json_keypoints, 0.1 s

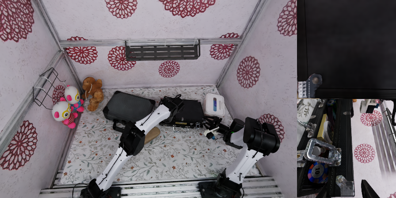R 372 -321 85, 68 72 -12, 20 -2 98, 46. L 370 -64 69, 22 0 -98, -17 -99 -3, 35. Camera -95 71 868, 65 -3 -76, -5 -100 0
{"right": {"points": [291.0, -408.0, 99.5, 365.9, -320.4, 52.7, 378.9, -321.7, 117.3]}, "left": {"points": [344.6, -64.1, 185.8, 365.9, -91.4, 67.7, 375.0, -37.3, 69.6]}}

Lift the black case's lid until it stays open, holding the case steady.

{"right": {"points": [291.8, -407.8, 101.0, 366.3, -319.4, 54.6, 378.7, -320.7, 120.3]}, "left": {"points": [342.2, -64.6, 187.2, 360.3, -95.5, 69.3, 370.6, -40.5, 69.8]}}
